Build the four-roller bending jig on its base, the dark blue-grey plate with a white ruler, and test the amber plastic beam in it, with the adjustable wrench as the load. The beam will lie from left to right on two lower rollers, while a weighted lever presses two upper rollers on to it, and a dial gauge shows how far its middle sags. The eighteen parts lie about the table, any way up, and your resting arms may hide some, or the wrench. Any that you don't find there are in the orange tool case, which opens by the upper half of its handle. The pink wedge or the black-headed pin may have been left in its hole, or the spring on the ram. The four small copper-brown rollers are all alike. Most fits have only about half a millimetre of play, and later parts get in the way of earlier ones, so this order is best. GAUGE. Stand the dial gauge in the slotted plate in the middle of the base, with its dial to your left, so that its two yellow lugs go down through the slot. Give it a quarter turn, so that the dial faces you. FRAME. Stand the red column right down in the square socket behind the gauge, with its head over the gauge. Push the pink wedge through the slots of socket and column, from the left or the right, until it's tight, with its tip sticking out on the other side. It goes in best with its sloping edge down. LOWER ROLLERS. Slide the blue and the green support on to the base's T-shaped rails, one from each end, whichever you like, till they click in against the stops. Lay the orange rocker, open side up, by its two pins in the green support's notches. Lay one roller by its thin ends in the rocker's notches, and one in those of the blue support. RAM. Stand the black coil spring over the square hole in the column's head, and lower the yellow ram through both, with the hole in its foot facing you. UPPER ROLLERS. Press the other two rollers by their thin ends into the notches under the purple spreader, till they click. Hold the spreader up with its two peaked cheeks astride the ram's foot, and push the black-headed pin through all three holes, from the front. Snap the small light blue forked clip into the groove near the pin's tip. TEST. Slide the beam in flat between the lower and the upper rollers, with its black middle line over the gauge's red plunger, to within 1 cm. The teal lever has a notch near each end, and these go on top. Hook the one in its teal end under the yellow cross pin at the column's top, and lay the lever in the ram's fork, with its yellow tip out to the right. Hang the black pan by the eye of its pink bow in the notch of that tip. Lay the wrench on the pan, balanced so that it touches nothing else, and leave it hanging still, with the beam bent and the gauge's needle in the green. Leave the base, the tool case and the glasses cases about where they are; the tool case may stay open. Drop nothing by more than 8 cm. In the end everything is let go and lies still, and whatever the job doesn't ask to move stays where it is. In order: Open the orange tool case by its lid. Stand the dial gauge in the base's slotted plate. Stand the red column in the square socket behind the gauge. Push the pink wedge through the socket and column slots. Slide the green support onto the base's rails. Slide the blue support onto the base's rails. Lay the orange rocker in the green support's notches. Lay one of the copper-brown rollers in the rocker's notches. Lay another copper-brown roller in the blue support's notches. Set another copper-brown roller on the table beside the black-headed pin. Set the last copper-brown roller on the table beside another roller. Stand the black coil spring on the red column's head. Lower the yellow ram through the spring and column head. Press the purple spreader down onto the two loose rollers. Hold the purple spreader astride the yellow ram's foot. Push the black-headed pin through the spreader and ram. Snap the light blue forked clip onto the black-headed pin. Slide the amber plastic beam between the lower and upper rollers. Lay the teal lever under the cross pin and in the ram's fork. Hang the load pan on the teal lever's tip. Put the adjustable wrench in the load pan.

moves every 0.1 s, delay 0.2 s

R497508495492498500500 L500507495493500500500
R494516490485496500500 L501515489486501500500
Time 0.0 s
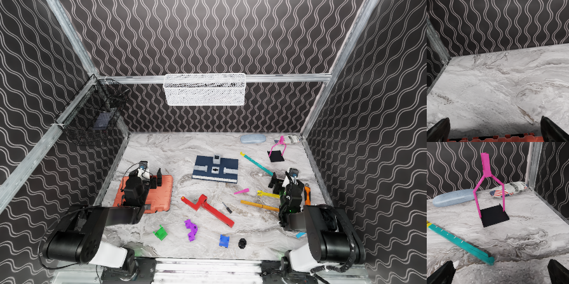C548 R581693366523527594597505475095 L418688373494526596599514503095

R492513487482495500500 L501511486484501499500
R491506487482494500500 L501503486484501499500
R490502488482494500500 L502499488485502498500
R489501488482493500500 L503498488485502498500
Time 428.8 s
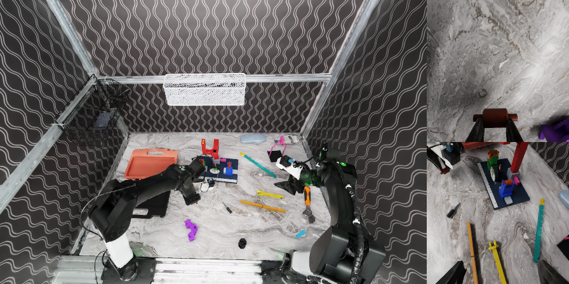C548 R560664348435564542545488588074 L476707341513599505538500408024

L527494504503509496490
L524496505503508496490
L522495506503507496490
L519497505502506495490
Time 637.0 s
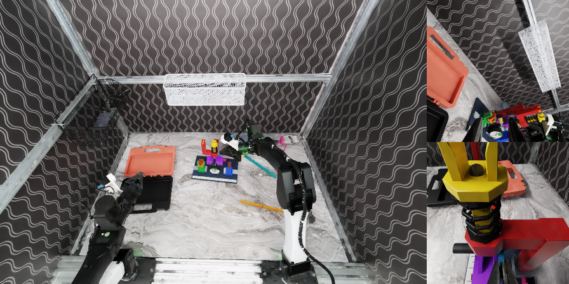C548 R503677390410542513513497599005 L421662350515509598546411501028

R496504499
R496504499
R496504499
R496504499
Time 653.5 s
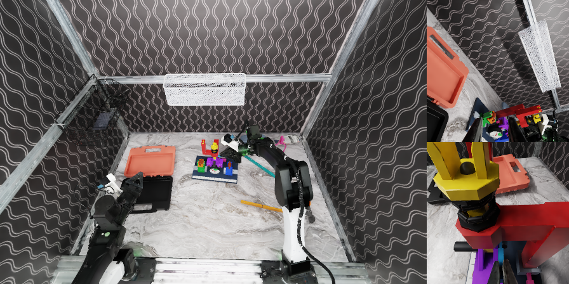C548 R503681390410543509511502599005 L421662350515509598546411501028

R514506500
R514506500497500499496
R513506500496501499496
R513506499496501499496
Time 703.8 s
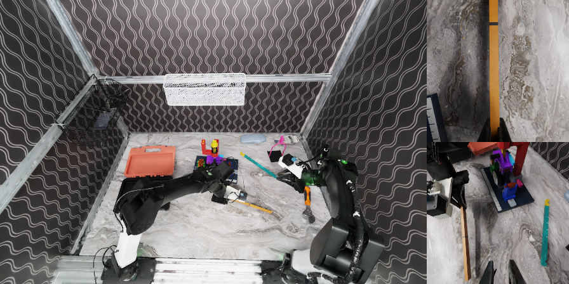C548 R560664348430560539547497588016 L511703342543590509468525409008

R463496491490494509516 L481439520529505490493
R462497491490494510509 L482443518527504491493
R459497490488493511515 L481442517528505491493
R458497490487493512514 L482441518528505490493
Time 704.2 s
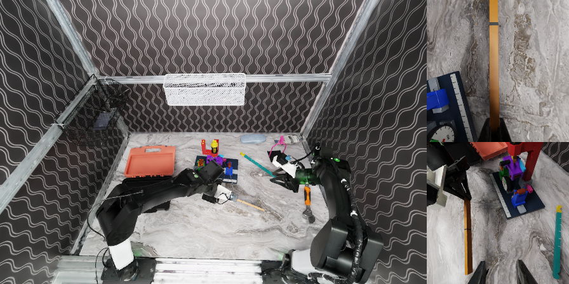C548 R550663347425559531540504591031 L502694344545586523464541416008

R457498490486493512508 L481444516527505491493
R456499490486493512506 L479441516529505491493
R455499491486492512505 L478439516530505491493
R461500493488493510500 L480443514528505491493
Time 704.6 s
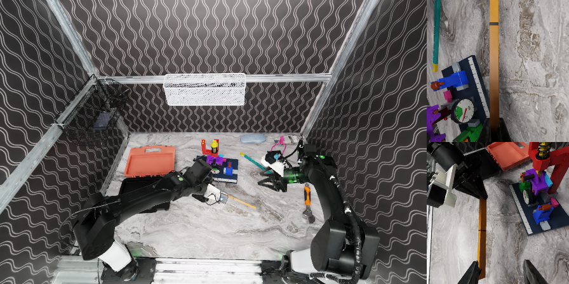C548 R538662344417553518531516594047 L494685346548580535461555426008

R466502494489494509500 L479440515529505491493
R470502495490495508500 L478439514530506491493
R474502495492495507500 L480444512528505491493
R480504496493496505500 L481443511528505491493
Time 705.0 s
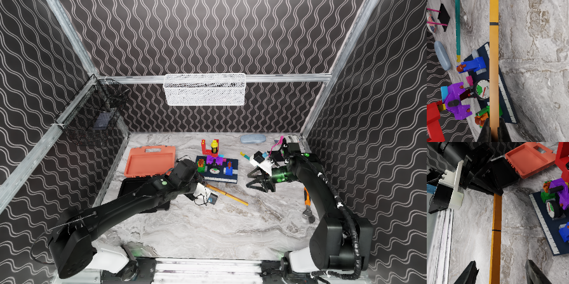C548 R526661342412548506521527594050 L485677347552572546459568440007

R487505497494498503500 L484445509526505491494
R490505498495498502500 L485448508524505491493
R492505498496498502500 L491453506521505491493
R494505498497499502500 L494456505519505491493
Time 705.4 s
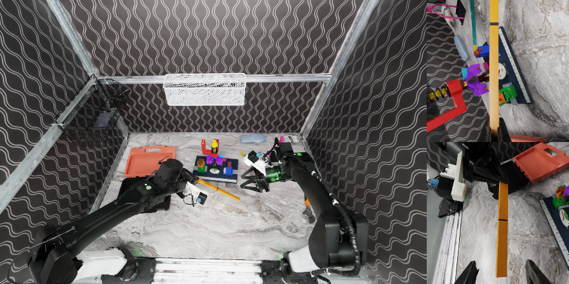C548 R522661341411545502517531593050 L477670349554563556459578453007

R495505499497499502500 L496459504518504492493
R496504499 L495460504517503492493
R496505498 L495460503516503492493
R496505498 L496460503516503491493
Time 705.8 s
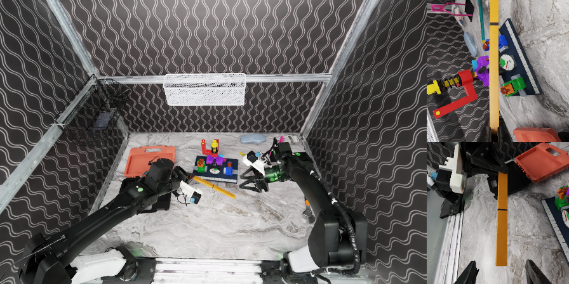C548 R521661341410544501517532593050 L474666350556558559458582460007

R496505499 L498463503515502491493
R498504499 L498464503514502492493
R499503499 L497464503514501492493
R500502499 L495464503514501492493
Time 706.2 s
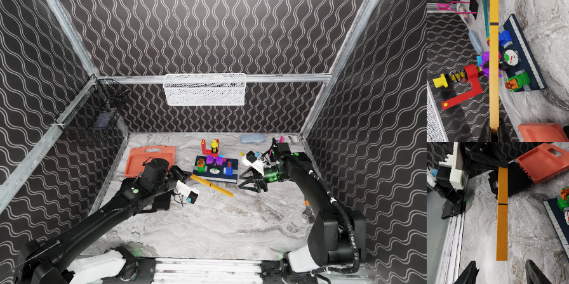C548 R520662341410543499515534593050 L472664351557555561458583463007

L497465502513501492493
L500466502512501492493
L502468502512501492493
L503468502512501492493
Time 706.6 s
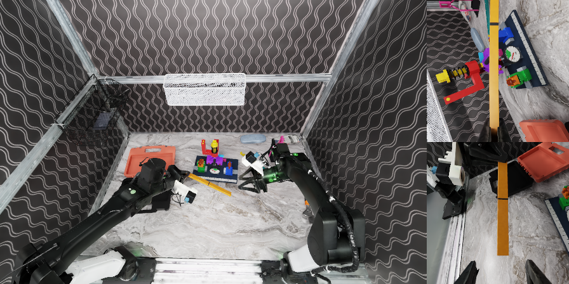C548 R520662340410543499515534593050 L470663351557554562459584464007

L503468502512501492493
L502468502511501492493
L502471502510501493493
L503478503508501495493
L502488503505501497493
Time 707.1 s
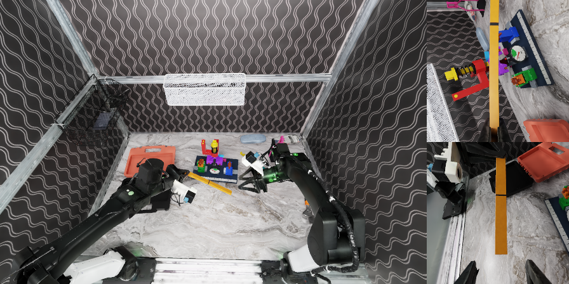C548 R520662340410543499515534593050 L470658351559548565462587469007

L501495502
hold
hold
hold
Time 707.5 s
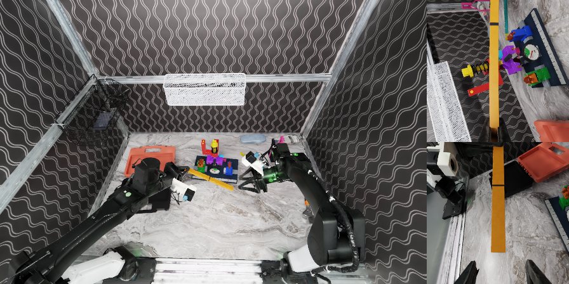C548 R520662340410543499515534593050 L471655351561543566465590474007

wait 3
R498500500502501502500
R497501501502502504500
R496502500503503505500
R495500500504503506500
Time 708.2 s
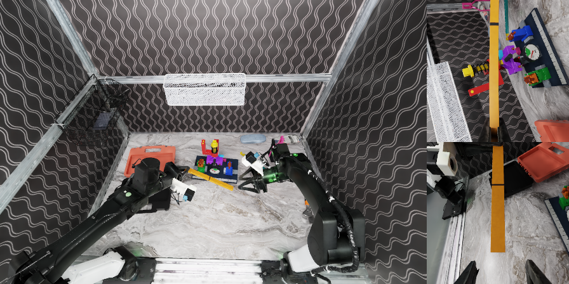C548 R520664340409542499516536592050 L471655351561543566465590474007

R495498500504502506500
R494497502504501504500
R493497503504501503500
R493498502503501502500
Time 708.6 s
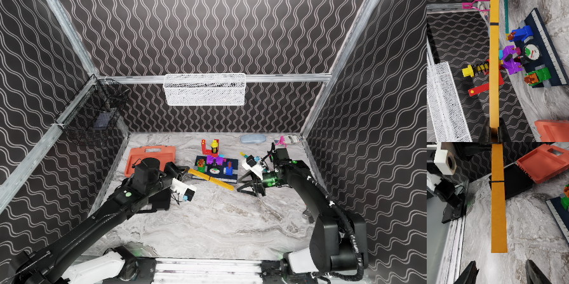C548 R519666339408538502517536592050 L471655351561543566465590474007

R493498501503501501500
R493498502503501501500
R494497503503501501500
R494498503503501500500
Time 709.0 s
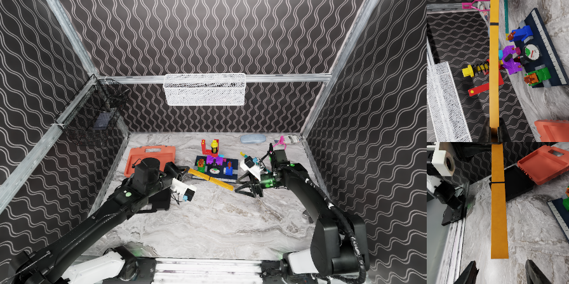C548 R517667339407537502516537592050 L471655351561543566465590474007

R493499503503501500500
R494499502504500500500
R494500502504501500500
R494500504504501499500
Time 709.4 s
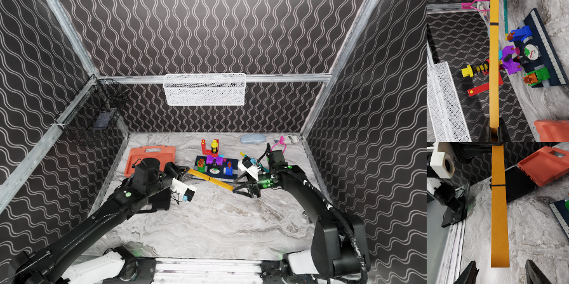C548 R514667339407536501516537591050 L471655351561544566465590474007

R494499503504501499500
R494499504504501499500
R494501504504502499500
R495502504504502498500
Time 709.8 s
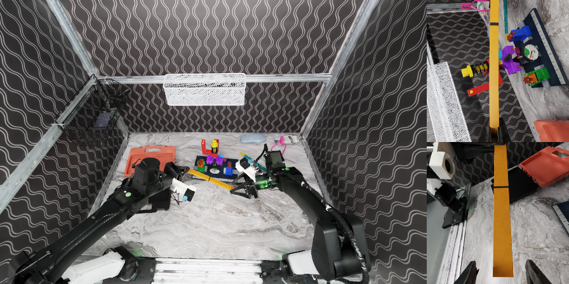C548 R512668338406535500515537592050 L471655351561544566465590474007

R495501504504502498500
R495501505504502498500
R497501504504502498500
R499500505504502498500
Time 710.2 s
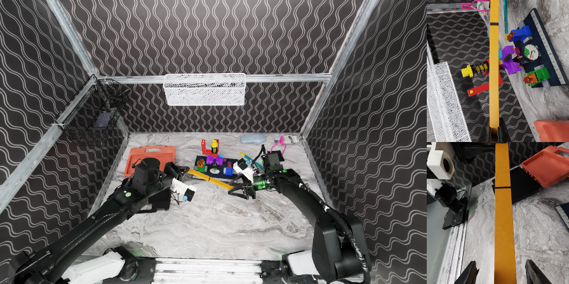C548 R510669338406535500514538591050 L471655351561544566465590474007

R501499505505502498500
R501498505505502498500
R501499505505502498500
R501499505505502498500
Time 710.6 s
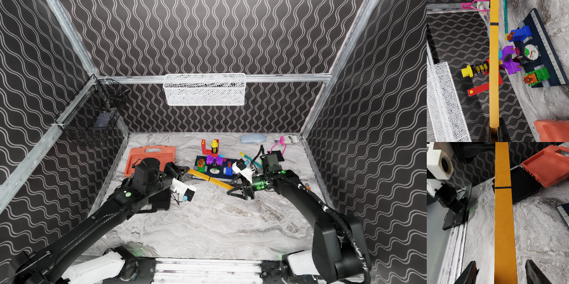C548 R509669338406535500514538591050 L471655351561544566465590474007

R501499504504501498500
R501500503
hold
hold
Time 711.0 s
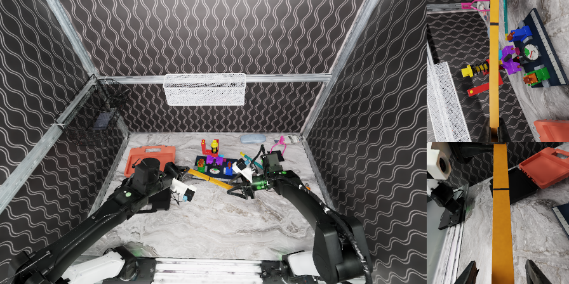C548 R510669339407537502516535592050 L471655351561544566465590474007

hold
hold
hold
hold
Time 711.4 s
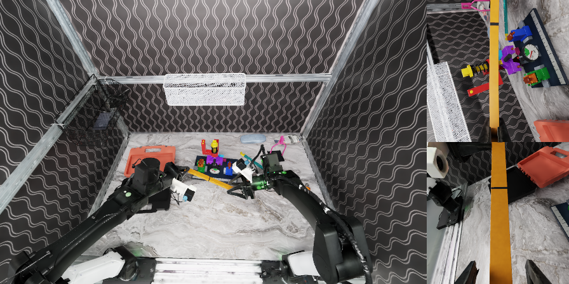C548 R510669339407537503516534592050 L471655351561544566465590474007

hold
hold
hold
hold
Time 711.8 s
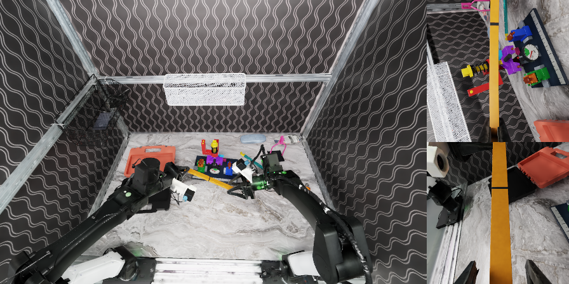C548 R510669339407537503516534593050 L471655351561544566465590474007

hold
hold
hold
hold
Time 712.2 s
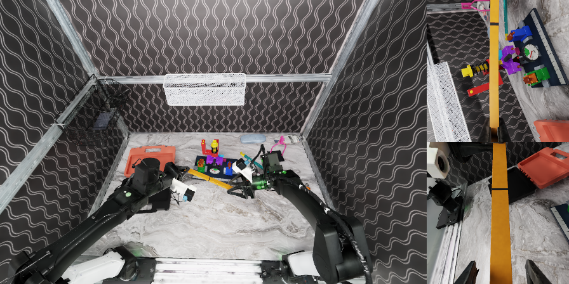C548 R510669339407537503516534593050 L471655351561544566465590474007

R499500500499500500460
R499500500499500500460
R499500500499500500469
R500501500499500500482
R500501500499500500482
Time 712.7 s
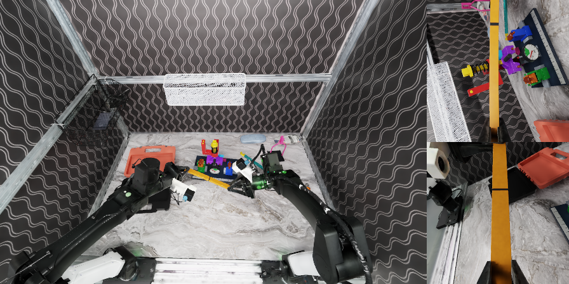C548 R510669339407537503516534593019 L471655351561544566465590474007

R500501500499500500482
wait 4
L501500500500500500515
L501500500500500500515
L501500500500500500513
hold
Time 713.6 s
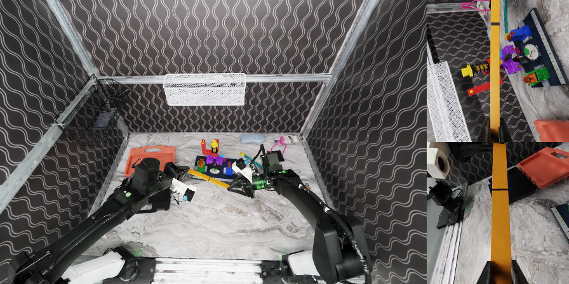C548 R510669339407537502516535592019 L471655351561544566465590473021

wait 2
L498501498
L496501496499500500500
L492499490
L489497485498500501500
R508501498502499499490 L486496483
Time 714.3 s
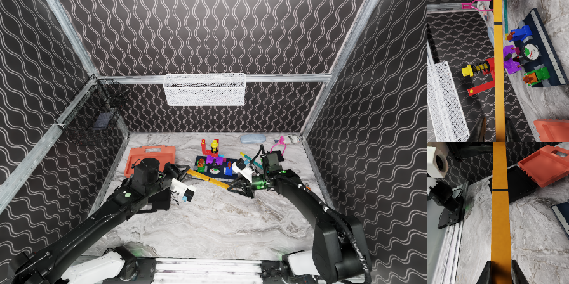C548 R510669339407537502516536592019 L470654350561543567465590474022

R516504497502497498490 L485496483497500501500
R529506500503495497490 L488499487497500501500
R539507504504495496490 L492500490497501501500
R536508501503494496490 L496502493497501501500
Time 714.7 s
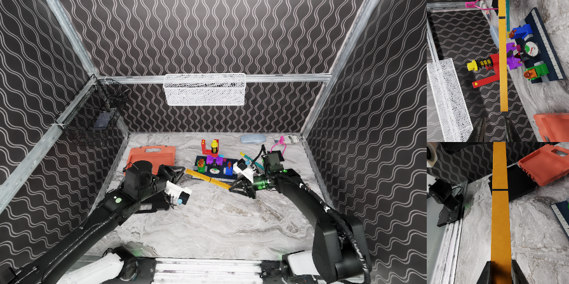C548 R514670340408539502517533593019 L466651346561542568466591475022

R535508499502493496490 L494504496496499500500
R534508500502493496490 L492504498496498499500
R537510505502494495490 L490503499496496497500
R528510499500495496490 L492504498496497497500
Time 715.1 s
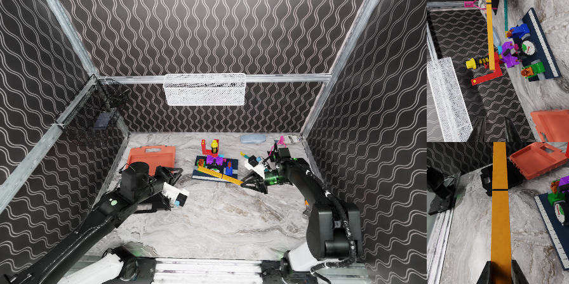C548 R526671346410543503516527595019 L464651345560543568466590473022

R527510500500495495490 L488508498494494496500
R528510503500495494490 L482511499493491495500
R534511511501495493490 L477513500491489494500
R528511506499497495490 L481512499492491495500
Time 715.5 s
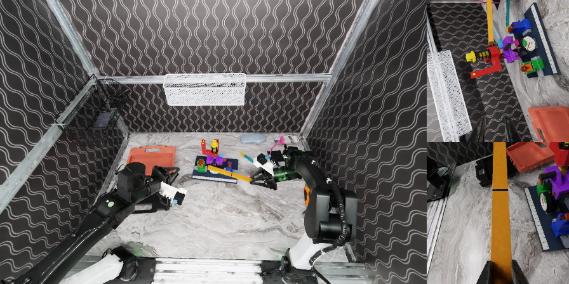C548 R535673350412547504515521597020 L460651346557542570471591469022

R526513505498496494490 L481512500492490495500
R526513507498496493490 L479514499492489494500
R530514515500496492490 L474515500491487493500
R525514509498497494490 L478513500492490495500
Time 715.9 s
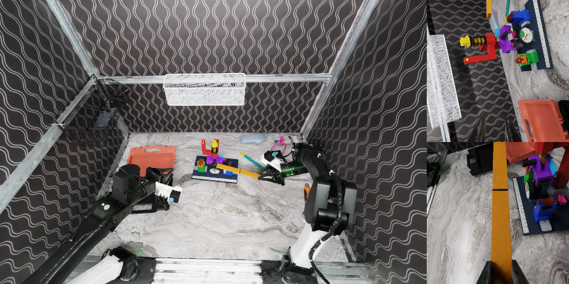C548 R545676357415553505515515598020 L454653346552543574479590462022

R522516510498497494490 L479512500492490495500
R519516514498497493490 L478514500491489494500
R522517522500498491490 L474516499490487493500
R516515513498498493490 L481513498492491494500
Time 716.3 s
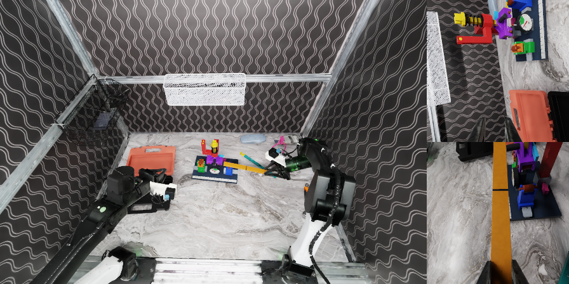C548 R554680367420560508515507599019 L445655348543545578491589455022

R511517516499498493490 L478514498491489493500
R506519522501498492490 L473516499490487491500
R504518521501498493490 L476515499491488492500
R499519516500498494490 L476515498491488492500
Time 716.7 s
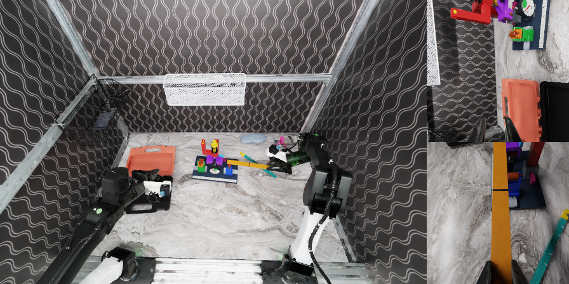C548 R559683375425565511515501599020 L436658349534547582503586449022

R494518510498498495490 L479514498491489492500
R493516509498499496490 L477514499491489492500
R494513505498499497490 L485513498493493494500
R497514501497500498490 L489512497493495494500
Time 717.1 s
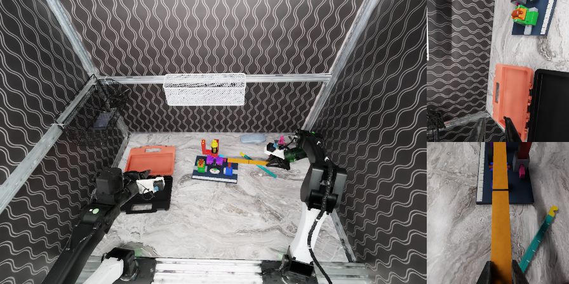C548 R558686379428568512513497599020 L429660350527549583514583446022

R498515499496500499490 L491512498494495495500
R497516497495500500490 L490512498494495495500
R497517495494499500490 L492512499494496496500
R496518493493499500490 L492512498494496496500
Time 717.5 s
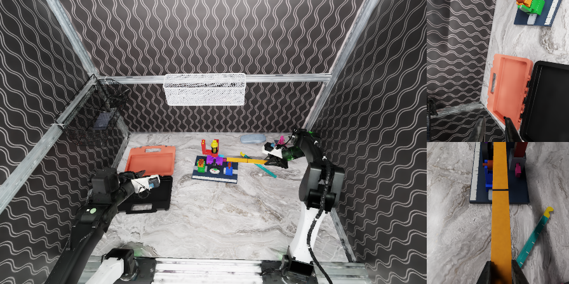C548 R558687382429569514513493599020 L425661350522550584521581445022

R496517492493499500490 L495511498494497496500
R496517491493499500490 L495510498495497496500
R496518490493499501490 L494510499495497497500
R496519489492500501490 L494509499495498497500
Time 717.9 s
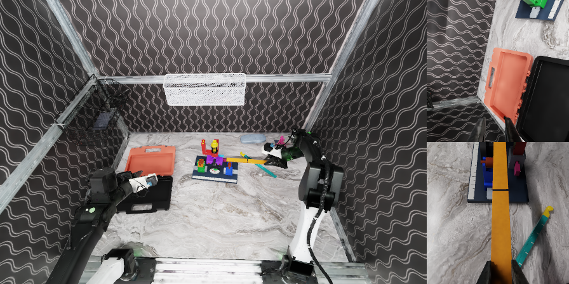C548 R557688382429570514513493599020 L422662350520552583525580445022

R496517489492500501490 L497509499495499498500
R496515490493499501490 L500508498496500498500
R496513490493499500490 L502506498497501498500
R496513490493499500490 L502505498497501498500
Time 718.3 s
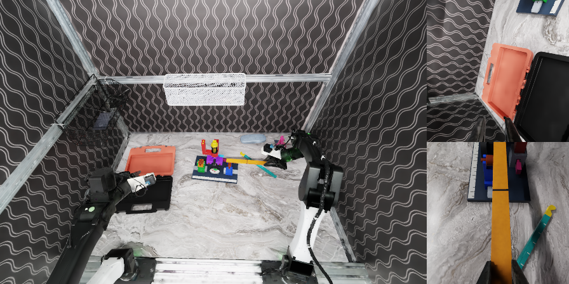C548 R557690382429570513513494599020 L420663350518553583527579444022

R496513490493499501490 L502505498497501498500
R497512491493500501490 L502505498497500498500
R499508493495500500490 L501503499
R499503494496500500490
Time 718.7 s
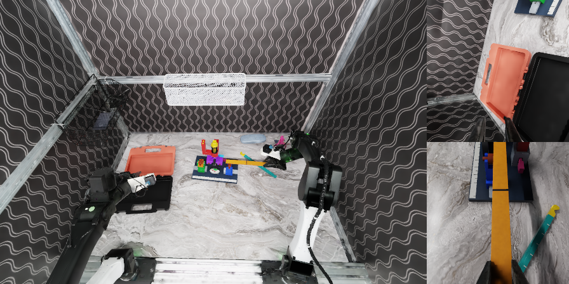C548 R557692381429570511512497599020 L421664350519554582527577443022

R500499496
R500499497
R500499499
hold
